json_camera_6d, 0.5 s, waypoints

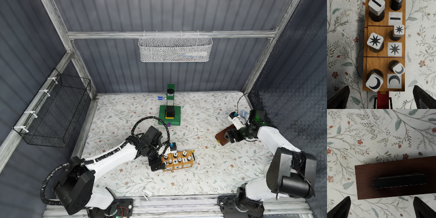R 393 140 901, -21 21 96, 91 -31 27, 90. L -6 254 816, 47 50 73, 18 75 -63, 92. Camera 880, -1 -63 -77
{"right": {"position": [0.393, 0.140, 0.901], "rotation": [-0.348, -0.928, 0.132, 0.915, -0.305, 0.265], "gripper": 0.090}, "left": {"position": [-0.006, 0.254, 0.816], "rotation": [0.863, -0.431, -0.263, 0.184, 0.754, -0.631], "gripper": 0.092}}

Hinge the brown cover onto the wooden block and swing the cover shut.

{"right": {"position": [0.407, 0.119, 0.900], "rotation": [-0.457, -0.887, 0.065, 0.863, -0.424, 0.275], "gripper": 0.092}, "left": {"position": [0.002, 0.253, 0.811], "rotation": [0.852, -0.418, -0.316, 0.140, 0.762, -0.632], "gripper": 0.092}}
